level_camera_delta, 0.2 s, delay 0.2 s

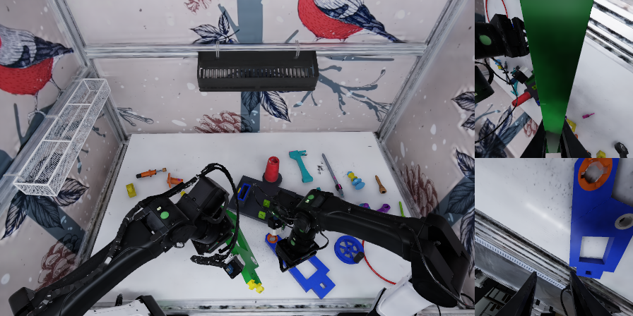R 144 780 270, -15 95 -26, 84 26 47, 47. L -29 652 298, 42 87 25, -74 49 -45, 16. Camera 876, 0 76 65, 100 0 0

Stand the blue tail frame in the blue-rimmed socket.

R528546506530491484501 L500500500500500500484
